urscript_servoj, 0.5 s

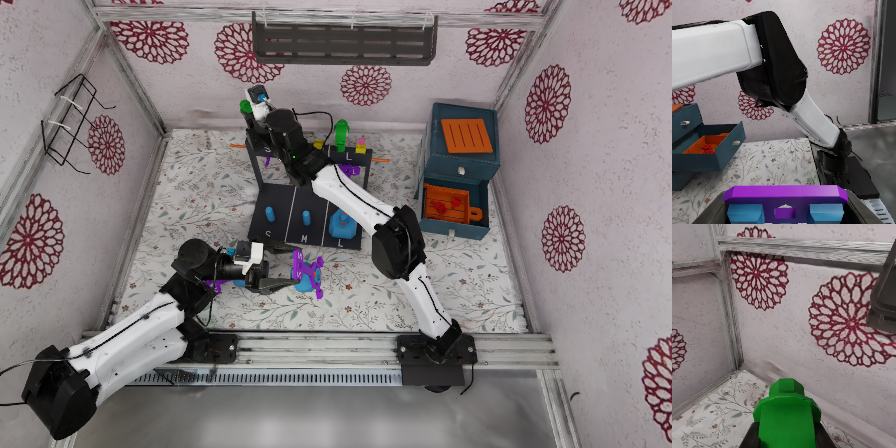R joints 44 132 126 0 8 2, 497 163 340, 79 60 -10, 60 -80 0, 27. L joints -38 46 20 33 52 0, 121 43 295, -1 -100 9, -99 0 -12, 63. Camera -150 -33 972, 48 -1 -88, 0 -100 2
servoj([0.7748, 2.3009, 2.1916, 0.0017, 0.1374, 0.0312]) # right
rq_move(181) # right
servoj([-0.6562, 0.8035, 0.3555, 0.5802, 0.9070, -0.0025]) # left
rq_move(82) # left

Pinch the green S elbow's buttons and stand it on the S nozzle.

servoj([0.7846, 2.3168, 2.1740, 0.0339, 0.1771, 0.0535]) # right
rq_move(255) # right
rq_move(194) # left
